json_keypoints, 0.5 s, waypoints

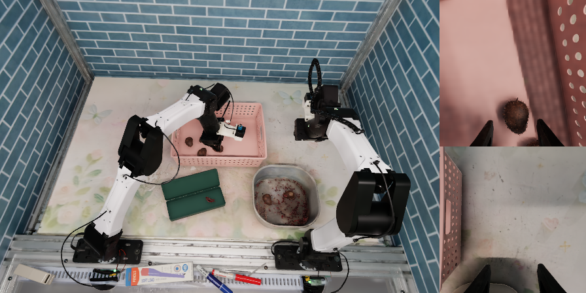R 374 -303 148, 45 2 -89, 5 -100 0, 48. L 381 -22 50, -8 -29 -95, -98 20 2, 45. Camera -143 -18 877, 53 -1 -85, 3 -100 2
{"right": {"points": [320.6, -305.9, 255.3, 372.6, -269.1, 148.1, 375.7, -336.8, 147.8]}, "left": {"points": [390.6, 13.3, 163.9, 349.2, -15.0, 50.1, 413.1, -28.4, 48.9]}}

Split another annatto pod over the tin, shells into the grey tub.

{"right": {"points": [319.8, -305.0, 255.1, 372.8, -269.4, 148.0, 375.4, -336.9, 148.2]}, "left": {"points": [391.0, 13.9, 149.0, 349.2, -13.7, 35.2, 413.2, -28.1, 34.1]}}
